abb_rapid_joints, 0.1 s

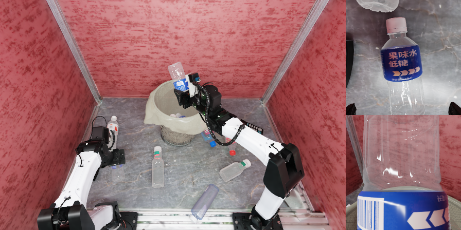R joints 35 102 86 10 -1 2, 469 16 350, 82 56 -10, 56 -83 -3, 58. L joints 7 66 48 -56 -1 -5, 228 335 113, 26 4 -97, 20 -98 1, 89. Camera -112 55 880, 63 0 -78, 1 -100 0
T_ROB_R: MoveAbsJ [34.5,102.1,86.4,10.1,-0.9,2.3], vmax, fine, tool0;
T_ROB_R: g_MoveTo 58.4;
T_ROB_L: MoveAbsJ [7.3,66.4,48.1,-56.0,-0.6,-5.1], vmax, fine, tool0;
T_ROB_L: g_MoveTo 89.2;

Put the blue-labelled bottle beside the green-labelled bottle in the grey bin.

T_ROB_R: g_MoveTo 24.7;
T_ROB_L: MoveAbsJ [7.0,66.8,47.9,-55.3,-0.8,-6.1], vmax, fine, tool0;
T_ROB_L: g_MoveTo 89.6;
